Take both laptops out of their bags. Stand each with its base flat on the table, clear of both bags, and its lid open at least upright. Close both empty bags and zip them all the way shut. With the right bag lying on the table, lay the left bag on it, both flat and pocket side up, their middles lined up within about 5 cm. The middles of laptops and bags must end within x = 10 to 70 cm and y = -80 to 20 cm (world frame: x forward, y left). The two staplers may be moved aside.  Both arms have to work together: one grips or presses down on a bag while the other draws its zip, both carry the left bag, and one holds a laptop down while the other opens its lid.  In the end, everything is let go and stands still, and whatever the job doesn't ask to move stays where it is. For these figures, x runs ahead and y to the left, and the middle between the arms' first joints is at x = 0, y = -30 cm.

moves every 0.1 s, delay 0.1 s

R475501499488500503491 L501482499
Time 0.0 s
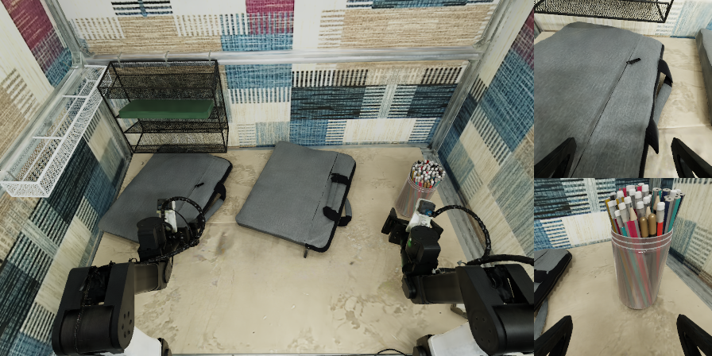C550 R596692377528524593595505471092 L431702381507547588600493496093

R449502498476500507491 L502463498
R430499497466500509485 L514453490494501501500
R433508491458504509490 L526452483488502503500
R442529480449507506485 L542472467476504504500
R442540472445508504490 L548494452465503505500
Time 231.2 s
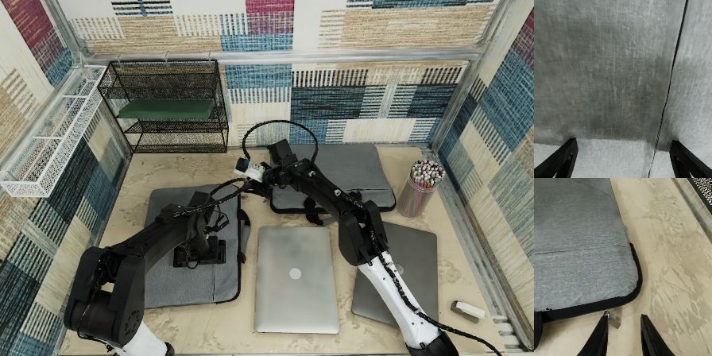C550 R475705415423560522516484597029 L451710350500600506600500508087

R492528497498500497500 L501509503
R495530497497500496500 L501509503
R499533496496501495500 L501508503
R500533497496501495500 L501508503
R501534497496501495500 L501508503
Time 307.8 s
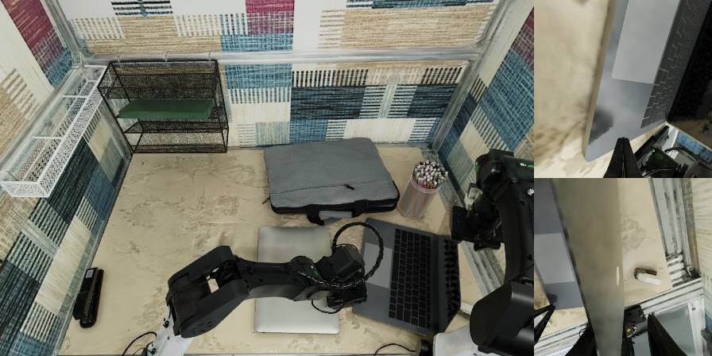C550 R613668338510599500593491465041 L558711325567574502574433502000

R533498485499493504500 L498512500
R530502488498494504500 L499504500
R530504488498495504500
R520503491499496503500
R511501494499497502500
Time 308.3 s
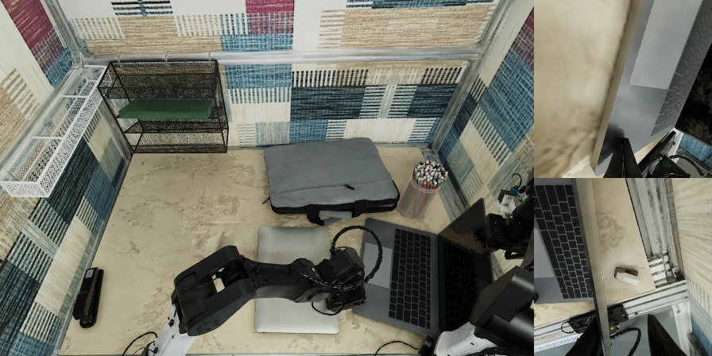C550 R625669334504600499595495468041 L557714325566575502575434504000

R500481499507497495512
R497463501514498489512
R476460506518499493511 L491482502
R457463510520500498500 L483465505
R434481516516501510500 L474453501504502500500
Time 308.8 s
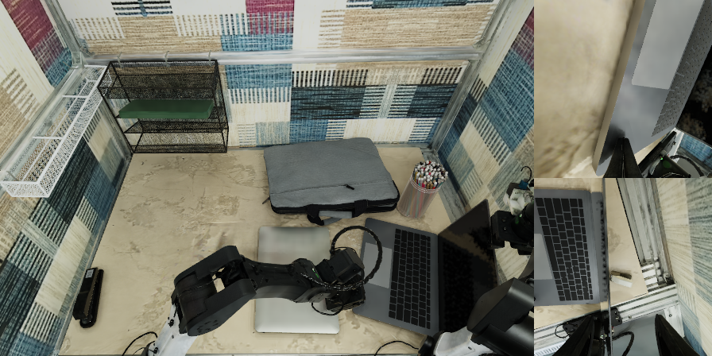C550 R621659335512598513596492472056 L556714324565576501576435505000

R423496519511503520500 L471443497508505500500
R422511517502503524500 L469451486520513503500
R424520512495503525500 L468466477529519507500
R432527507488501521500 L464480468537523511500
R438533504483500517500 L465485464541525512500
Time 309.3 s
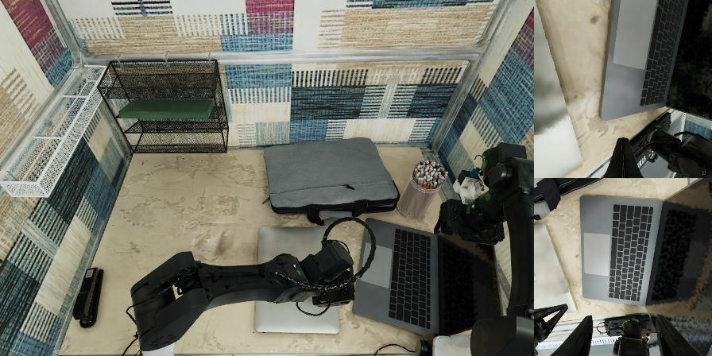C550 R591661342489598516597514479056 L545699318564576510576439480000

R443538502486499513500 L466482468543525511500
R445540501491498510500 L468478474545524510500
R446538502497498508500 L471480479546523509500
R446536507502499508500 L474483482547523509500
R446536510504499508500 L481490489545522513500
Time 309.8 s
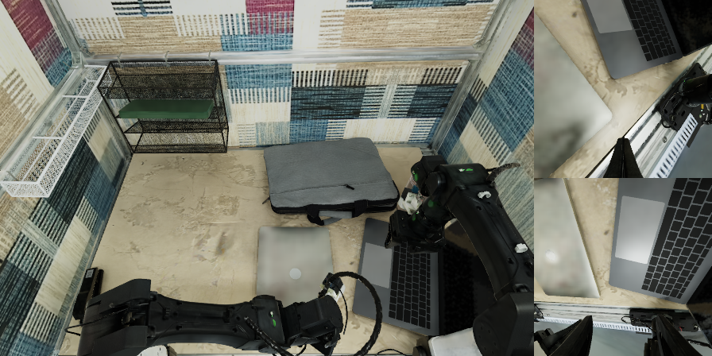C550 R569677341479598497597521487056 L532696302560575527566471431000

R446537511505499508500 L489492496544522515500
R445537513505499509500 L496494501542521519500
R444538513504499509500 L497500503540521523500
R444539514504499509500 L499509505539521526500
R443538513504498509500 L502511506539521528500
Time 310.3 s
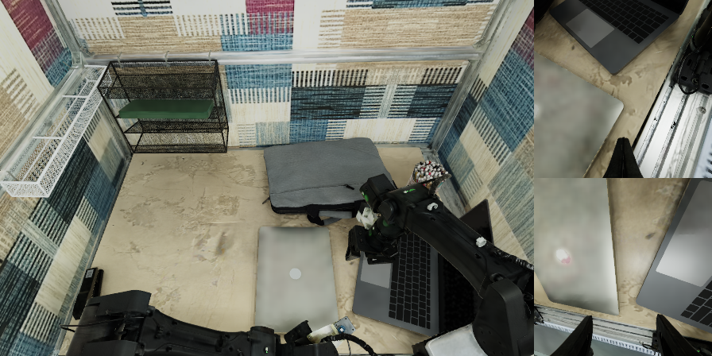C550 R548693342473596496596527496056 L529700297554571545542523412000

R460525512504500508500 L506508507539521527500
R476512511504502507500 L510505506539521527500
R490502509503504505500 L512504505538521526500
R495501505502503504500 L514504505538522525500
R498501503501502503500 L512497505528515516500
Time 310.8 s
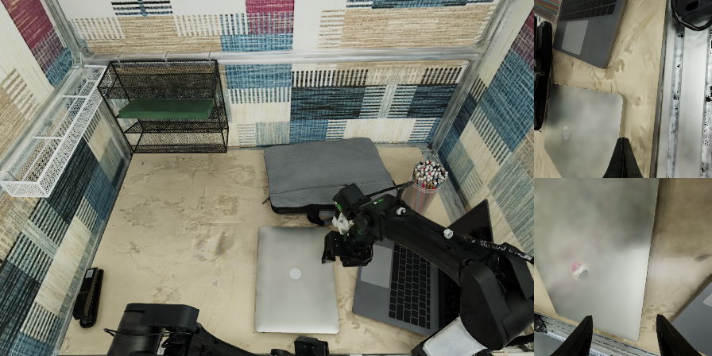C550 R538699345469595499595531498056 L529710298544566562500569427000

R499501502500502503500 L511490505518509508500
L509485505509504501500
L508485503505502499500
L507487502503500498500
L506488502503500498500
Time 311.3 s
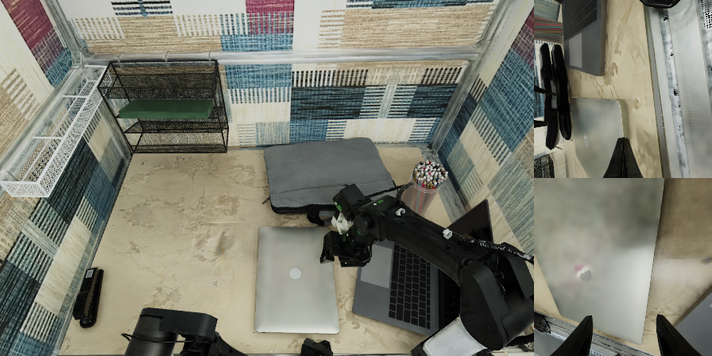C550 R537700345467594499594533497056 L530710299544561566488577438000

L506489502
L504492501
L503495500
L502496500
L501497500
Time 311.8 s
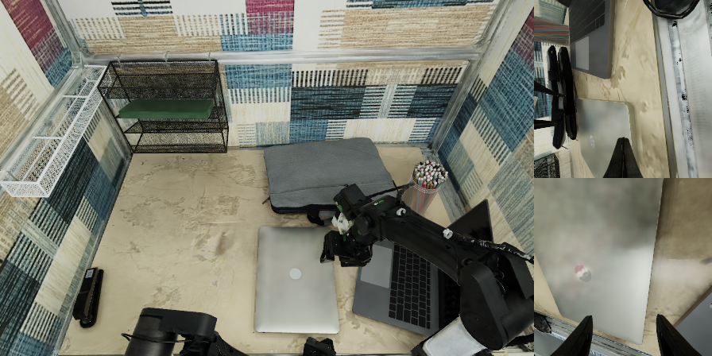C550 R537700345466594499594533497056 L532708299544559568489579439000

hold
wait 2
R502511499
R504524499500499502500
R504531500
R502530503502499504500
